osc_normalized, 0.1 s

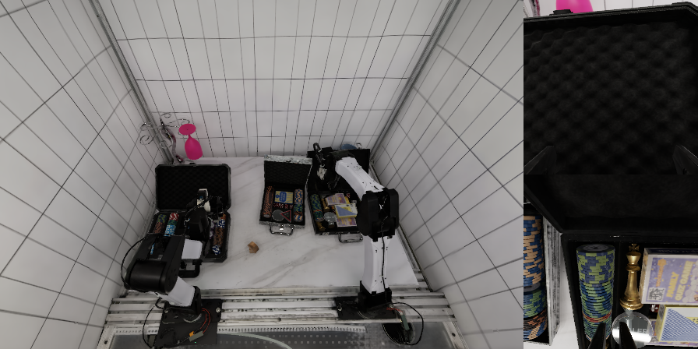R 415 -221 96, 0 2 -100, 6 -100 -2, 11. L 392 293 116, 97 10 -22, 8 -99 -8, 93. Camera -117 56 888, 64 0 -77, -2 -100 -1

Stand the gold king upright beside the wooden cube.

[0.000, 0.000, 0.000, 0.001, -0.004, -0.001, 0.94, 0.000, 0.000, 0.000, 0.000, 0.000, 0.000, -1.00]
